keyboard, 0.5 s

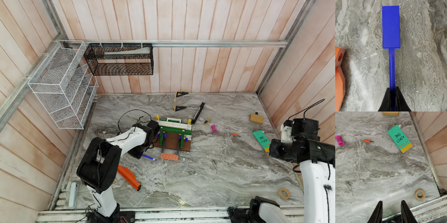R 437 656 330, 15 89 44, 95 0 -32, 27. L -171 842 422, -43 89 17, 37 0 93, 7. Camera 887, 0 78 63, 100 0 0

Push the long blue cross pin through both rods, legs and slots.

L> a1 s1 x7
